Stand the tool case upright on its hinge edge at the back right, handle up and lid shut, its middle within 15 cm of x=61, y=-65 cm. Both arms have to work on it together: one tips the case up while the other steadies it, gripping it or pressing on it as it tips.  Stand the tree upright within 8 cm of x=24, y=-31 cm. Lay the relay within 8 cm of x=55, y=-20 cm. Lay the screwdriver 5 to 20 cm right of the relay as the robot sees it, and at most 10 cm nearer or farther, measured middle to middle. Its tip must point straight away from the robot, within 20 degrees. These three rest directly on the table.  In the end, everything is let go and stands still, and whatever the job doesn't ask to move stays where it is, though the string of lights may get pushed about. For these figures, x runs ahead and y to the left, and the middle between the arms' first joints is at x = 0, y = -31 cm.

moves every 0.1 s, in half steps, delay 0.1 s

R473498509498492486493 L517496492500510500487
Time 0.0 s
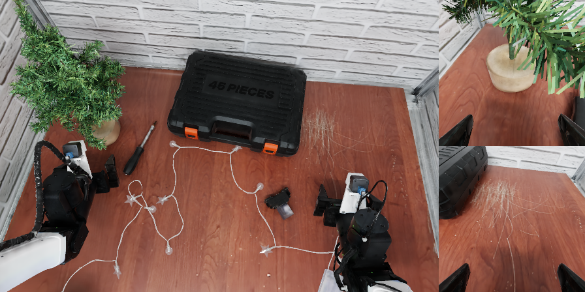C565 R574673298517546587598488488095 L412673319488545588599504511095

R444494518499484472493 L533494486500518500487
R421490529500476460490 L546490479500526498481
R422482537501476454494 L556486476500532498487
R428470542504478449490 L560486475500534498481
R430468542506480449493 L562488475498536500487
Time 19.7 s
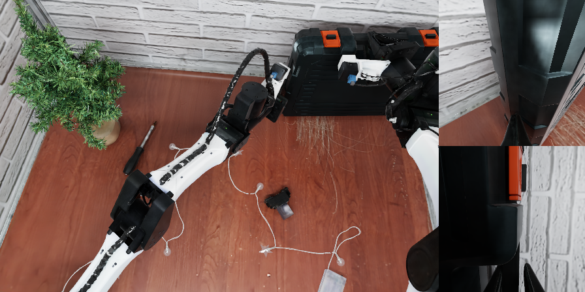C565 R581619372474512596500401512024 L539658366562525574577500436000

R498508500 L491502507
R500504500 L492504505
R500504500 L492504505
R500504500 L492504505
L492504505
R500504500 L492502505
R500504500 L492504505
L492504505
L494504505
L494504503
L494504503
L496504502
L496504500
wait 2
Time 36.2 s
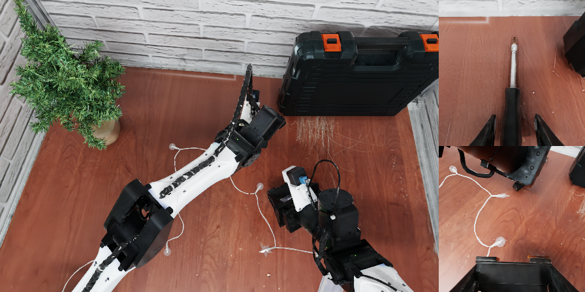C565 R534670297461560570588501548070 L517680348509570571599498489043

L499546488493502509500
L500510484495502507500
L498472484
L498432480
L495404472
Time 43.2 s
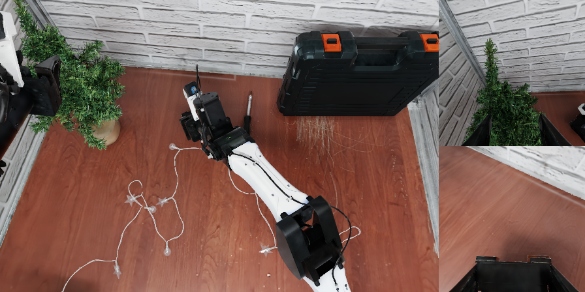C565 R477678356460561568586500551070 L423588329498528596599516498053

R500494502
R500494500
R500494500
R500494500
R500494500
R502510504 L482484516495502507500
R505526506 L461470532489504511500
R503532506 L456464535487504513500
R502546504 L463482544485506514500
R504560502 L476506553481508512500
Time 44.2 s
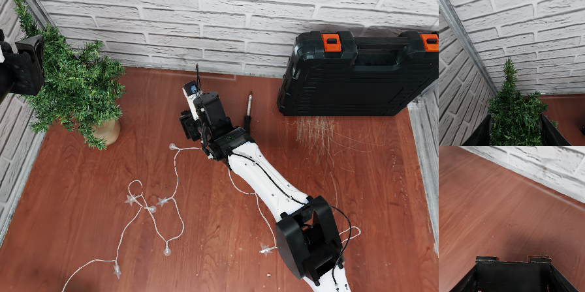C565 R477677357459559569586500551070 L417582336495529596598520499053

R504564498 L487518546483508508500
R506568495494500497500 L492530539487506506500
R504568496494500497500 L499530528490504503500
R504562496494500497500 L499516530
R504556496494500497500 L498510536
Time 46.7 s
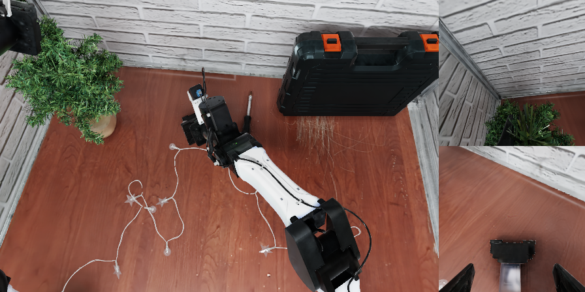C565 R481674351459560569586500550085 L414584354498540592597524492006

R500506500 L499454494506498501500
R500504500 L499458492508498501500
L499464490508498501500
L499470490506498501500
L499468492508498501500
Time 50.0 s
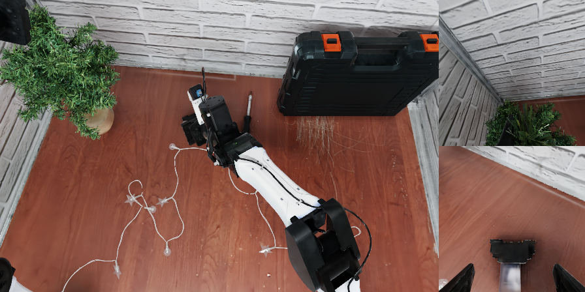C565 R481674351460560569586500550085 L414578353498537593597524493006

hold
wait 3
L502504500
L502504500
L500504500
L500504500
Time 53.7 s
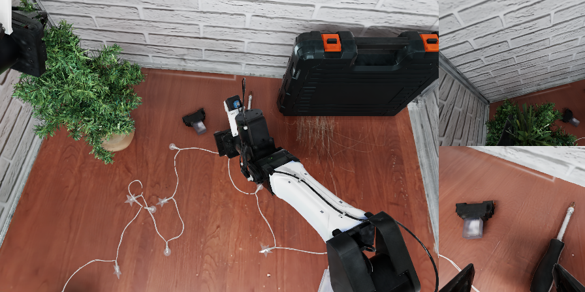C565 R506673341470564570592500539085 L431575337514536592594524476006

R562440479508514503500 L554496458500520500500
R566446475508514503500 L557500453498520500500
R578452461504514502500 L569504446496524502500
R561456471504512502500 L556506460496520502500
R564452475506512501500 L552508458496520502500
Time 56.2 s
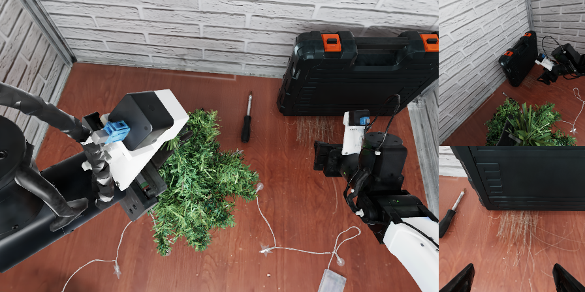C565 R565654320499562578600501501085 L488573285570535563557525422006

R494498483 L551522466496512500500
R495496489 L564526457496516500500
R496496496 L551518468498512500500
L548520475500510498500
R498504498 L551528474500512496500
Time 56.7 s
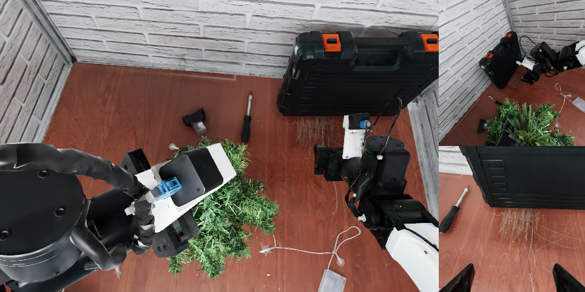C565 R564653318497563578600501503085 L497577276576538553547525415006

L542542483500508498500
L529544493
L515532504
L509518507503498492500
L507504509503496492500
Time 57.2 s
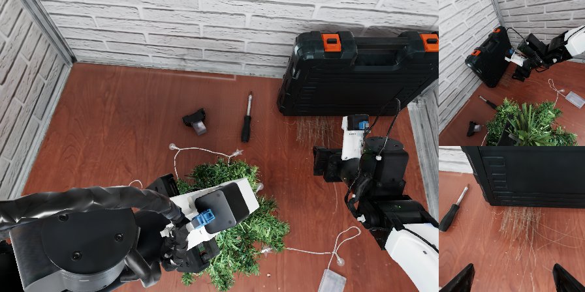C565 R564654318497563578600501504085 L502587272578540548542525412006

L507498509503496492500
L507498509501498494500
L507500509
L507498507500498496540
L509496505500498496540
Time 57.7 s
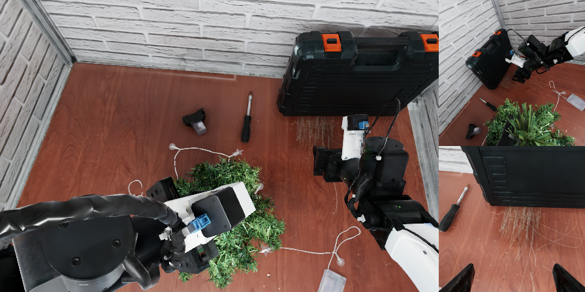C565 R564654318497563578600501504085 L502587272579537549543525413014

L507506505498498500531
L507530507493498509510
L507540507491498513505
L507540507491498513500
L506536503491498511500
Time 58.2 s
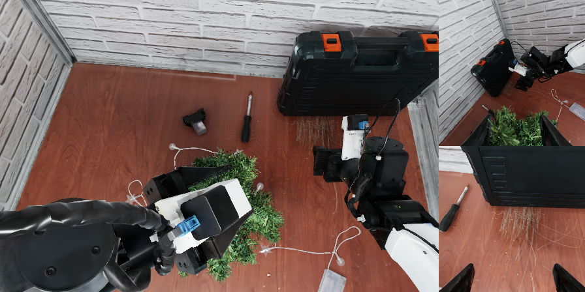C565 R564654318497563578600501504085 L503584272581531550544526414054

L500526502493498509500
L498512500496500504500
L498504498
L489494491
L478488484
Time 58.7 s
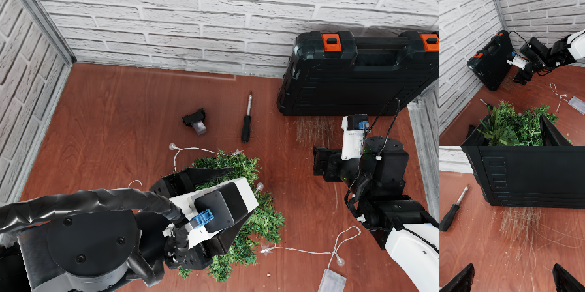C565 R564654318497563578600501504085 L503588273579536550544525414054

L455476471
L437464461
L433460455
L446466464
L459476472
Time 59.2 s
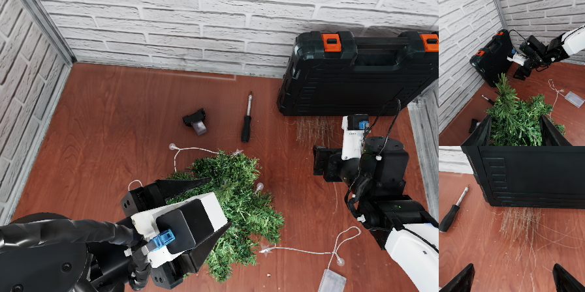C565 R564654318497563578600501504085 L495584268579536550544525414054

L468482479
L470484479
L472478479
L472474481
L476474483
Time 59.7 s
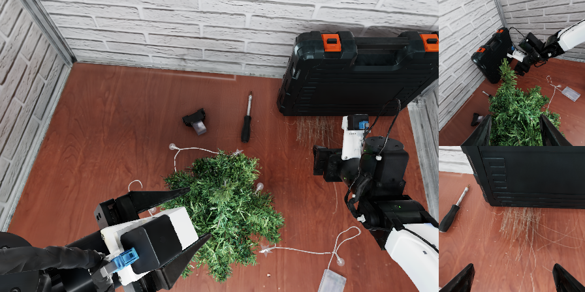C565 R564654318497563578600501504085 L489583265578538550543524413054

L478478484
L478480484
L480478486
L485478488
L489480491
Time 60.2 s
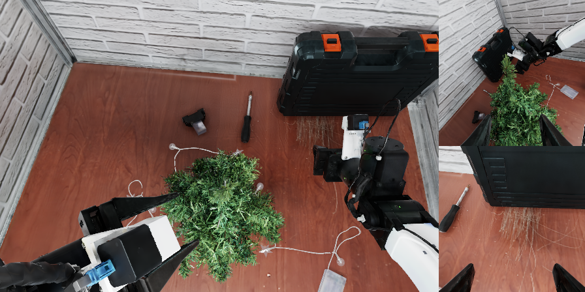C565 R564654318497563578600501504085 L486582263578538550544524413054

L491482493
L493484493
L493482493
L493482495
L493482495
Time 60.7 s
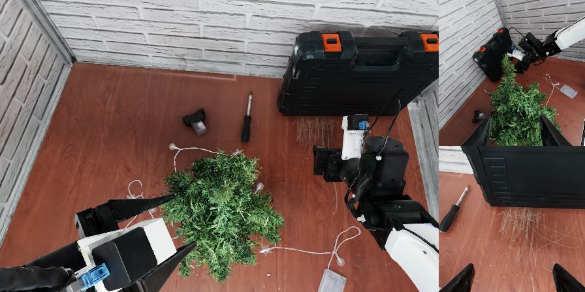C565 R564654318497563578600501504085 L486581262578538550543524413054

L496488496
L500494498
hold
hold
hold
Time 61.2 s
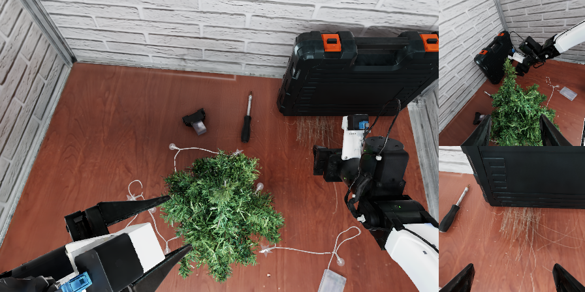C565 R564654318497563578600501504085 L485579261579536550544525413054

hold
hold
hold
hold
hold
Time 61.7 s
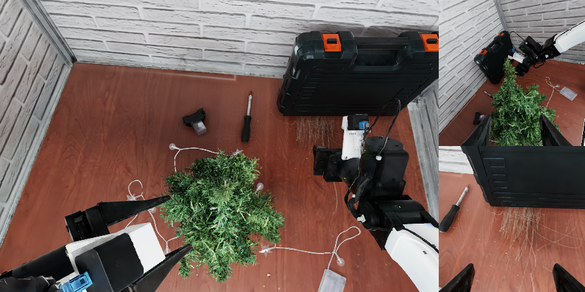C565 R564654318497563578600501504085 L485579261579536550544525413054

hold
hold
hold
hold
hold
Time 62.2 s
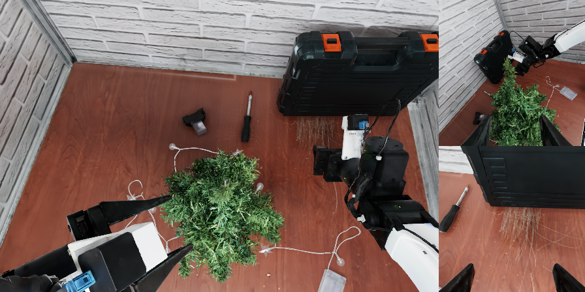C565 R564654318497563578600501504085 L485580262579536550544525413054

done
